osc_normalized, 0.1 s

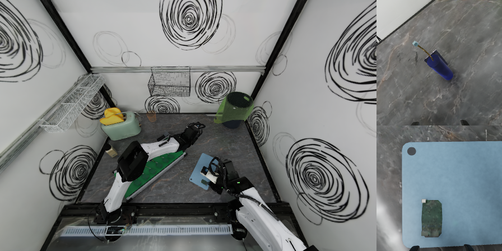R 152 -198 59, 29 43 -85, 86 -51 4, 37. L 463 -91 103, 80 -16 -57, -44 -81 -39, 35. Camera -55 -71 801, 64 0 -77, 0 -100 0

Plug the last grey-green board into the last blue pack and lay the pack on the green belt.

[0.002, 0.000, 0.002, 0.003, 0.002, 0.001, 0.20, 0.028, -0.027, -0.018, -0.070, -0.050, 0.078, 0.23]
